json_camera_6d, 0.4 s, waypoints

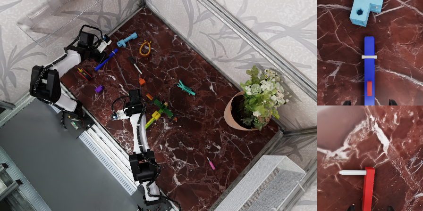R -152 34 1131, -32 5 95, -26 -96 -4, 30. L -307 -292 1192, 34 -17 92, 73 66 -15, 36. Camera 1166, 0 -21 -98
{"right": {"position": [-0.152, 0.034, 1.131], "rotation": [-0.911, 0.259, -0.322, -0.262, -0.964, -0.035], "gripper": 0.030}, "left": {"position": [-0.307, -0.292, 1.192], "rotation": [0.586, -0.730, -0.352, 0.735, 0.662, -0.148], "gripper": 0.036}}

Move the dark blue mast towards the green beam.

{"right": {"position": [-0.152, 0.033, 1.131], "rotation": [-0.911, 0.259, -0.322, -0.262, -0.964, -0.035], "gripper": 0.030}, "left": {"position": [-0.291, -0.301, 1.229], "rotation": [0.591, -0.732, -0.340, 0.737, 0.661, -0.143], "gripper": 0.037}}
